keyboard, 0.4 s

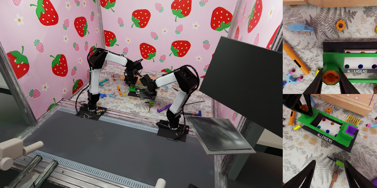R 42 789 1106, -14 76 63, 98 0 21, 71. L -77 800 1251, 6 97 23, 96 1 -28, 36. Camera 872, 0 58 82, 100 0 0

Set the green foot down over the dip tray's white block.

R> x1 L> d4 f10 s1 x36
